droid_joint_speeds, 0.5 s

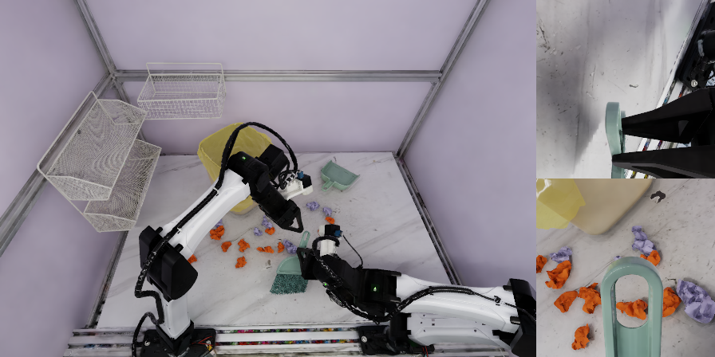R joints 70 60 37 -15 34 60, 193 -46 174, 75 42 -52, 14 -86 -49, 21. L joints -39 105 111 -80 36 9, 236 -16 251, -21 -59 -78, -74 -42 52, 40. Camera -128 71 893, 63 -2 -77, -2 -100 1

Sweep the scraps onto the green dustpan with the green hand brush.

[0.00, -0.01, -0.01, 0.00, 0.01, 0.00, 1.00, -0.02, -0.01, -0.10, 0.16, 0.00, -0.08, 0.58]
